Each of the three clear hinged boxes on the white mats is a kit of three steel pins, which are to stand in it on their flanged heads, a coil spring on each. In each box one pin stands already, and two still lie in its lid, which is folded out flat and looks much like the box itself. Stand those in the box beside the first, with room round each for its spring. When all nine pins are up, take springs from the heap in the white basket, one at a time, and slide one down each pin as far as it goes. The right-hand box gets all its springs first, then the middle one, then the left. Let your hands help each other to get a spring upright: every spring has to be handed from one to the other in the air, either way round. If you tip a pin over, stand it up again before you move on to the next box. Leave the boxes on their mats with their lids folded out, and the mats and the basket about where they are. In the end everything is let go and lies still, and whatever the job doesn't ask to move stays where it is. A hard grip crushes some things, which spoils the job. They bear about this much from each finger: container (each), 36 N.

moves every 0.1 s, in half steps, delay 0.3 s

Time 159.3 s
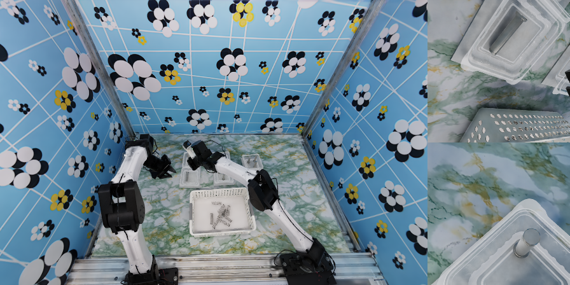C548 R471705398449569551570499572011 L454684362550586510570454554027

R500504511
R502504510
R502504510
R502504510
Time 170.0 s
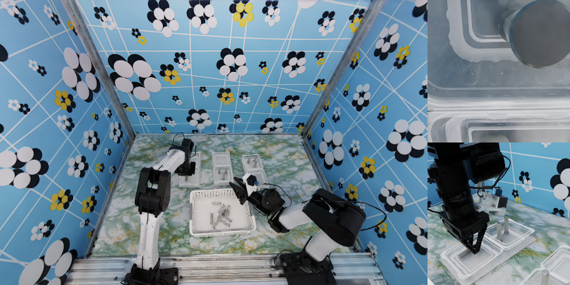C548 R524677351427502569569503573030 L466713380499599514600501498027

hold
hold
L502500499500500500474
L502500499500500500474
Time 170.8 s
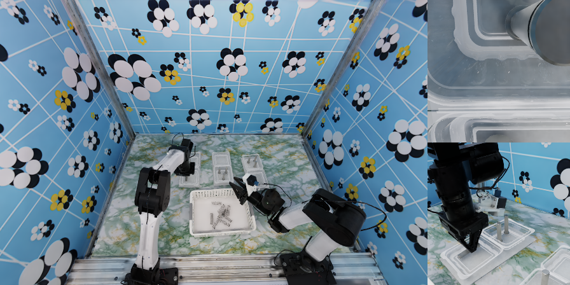C548 R524677351427502569569503573030 L465713380499599514600501498010

L502486504504500498491
L503466507510500498491
L503446512514500496491
L504416514520500496491
L504388520528500494491
L505388517526500495491
L509386516525496492491
L514390512519494488491
L528404503507486482491
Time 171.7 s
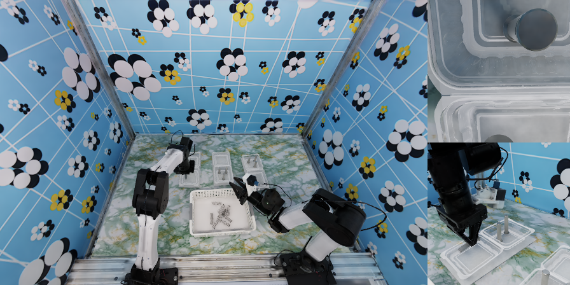C548 R524677351427502569569503573030 L466704381501598521600500498011

L539408499498480475491
L548420490488474468491
L551440478479470466491
L552466469467468464491
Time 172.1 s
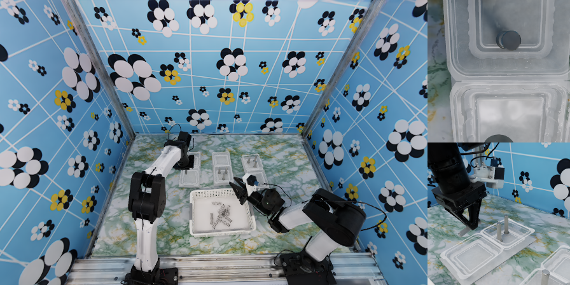C548 R524677351427502569569503573030 L467696382504597524600496501011

L551482463461468465491
L551484463461468465491
L551476463463466464491
L550468465463466464491
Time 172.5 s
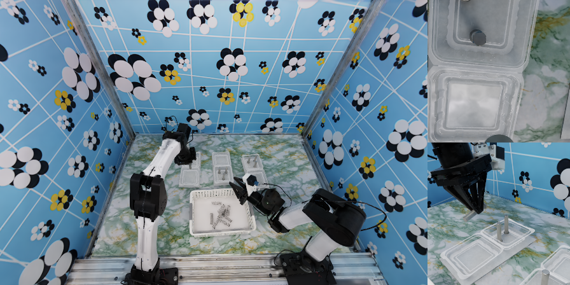C548 R524677351427502569569503573030 L473687382516597519597481516011

L551466467463466464491
L553468466462466462490
L554470464460466463491
L557468465462468462491
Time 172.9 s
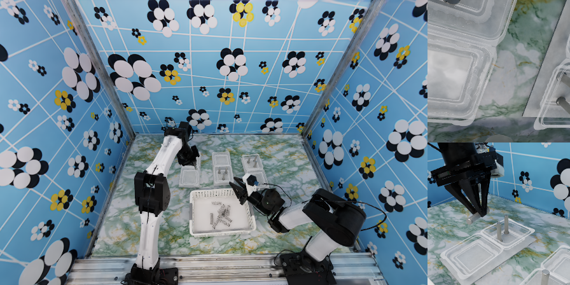C548 R524677351427502569569503573030 L479686379529595507589470534011

L560466467462468462491
L560464467462468462491
L561462469462468462491
L560462472462468462491
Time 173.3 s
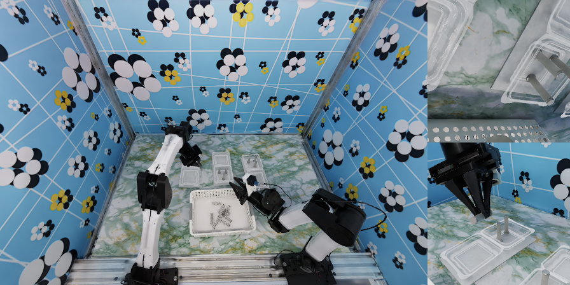C548 R524677351427502569569503573030 L486684375544590498577464552011

L559464470461466460491
R492496508 L560460472463466459491
R482492514 L561446476467466460491
R475488522 L557428486480472463491
